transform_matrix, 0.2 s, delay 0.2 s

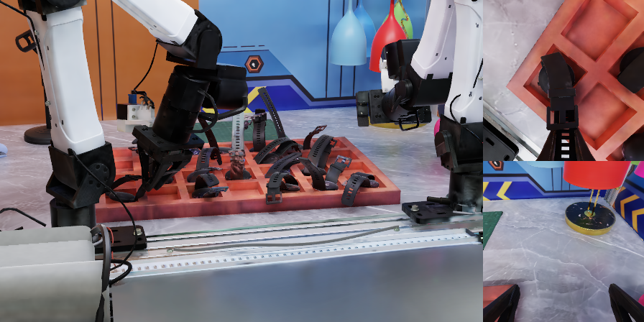R 374 -318 82, 91 -15 -40, -14 -99 4, 96. L 125 179 57, 20 32 -93, 59 -79 -14, 19. Camera -1071 299 471, 93 -21 -30, -22 -98 0
right matrix: 0.400 -0.144 0.905 0.374 -0.022 -0.989 -0.148 -0.318 0.916 0.039 -0.399 0.082; gripper: 0.096
left matrix: 0.780 0.593 0.199 0.125 0.521 -0.792 0.318 0.179 0.346 -0.145 -0.927 0.057; gripper: 0.019

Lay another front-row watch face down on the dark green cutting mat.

right matrix: 0.400 -0.144 0.905 0.374 -0.022 -0.989 -0.148 -0.318 0.916 0.039 -0.398 0.082
left matrix: 0.784 0.587 0.203 0.125 0.516 -0.797 0.314 0.178 0.346 -0.141 -0.927 0.060; gripper: 0.046
